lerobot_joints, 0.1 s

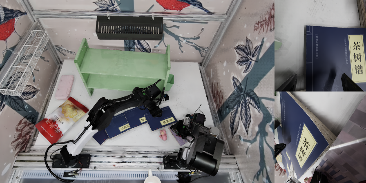R joints -24 71 17 -24 -43 19, 202 -270 16, 41 56 -72, -45 -56 -69, 0. L joints -54 140 117 -39 17 8, 307 -189 32, 2 -52 -86, -91 -36 20, 74. Camera -163 -42 978, 55 -1 -84, 1 -100 2
{"right_j1.pos": -23.8, "right_j2.pos": 70.8, "right_j3.pos": 17.3, "right_j4.pos": -23.8, "right_j5.pos": -43.3, "right_j6.pos": 18.9, "right_grip.pos": 0, "left_j1.pos": -53.6, "left_j2.pos": 140.4, "left_j3.pos": 117.0, "left_j4.pos": -38.8, "left_j5.pos": 17.5, "left_j6.pos": 8.2, "left_grip.pos": 81}

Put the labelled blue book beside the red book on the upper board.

{"right_j1.pos": -22.5, "right_j2.pos": 73.5, "right_j3.pos": 16.7, "right_j4.pos": -18.8, "right_j5.pos": -42.9, "right_j6.pos": 20.9, "right_grip.pos": 0, "left_j1.pos": -54.2, "left_j2.pos": 141.4, "left_j3.pos": 115.4, "left_j4.pos": -36.5, "left_j5.pos": 16.2, "left_j6.pos": 7.0, "left_grip.pos": 82}
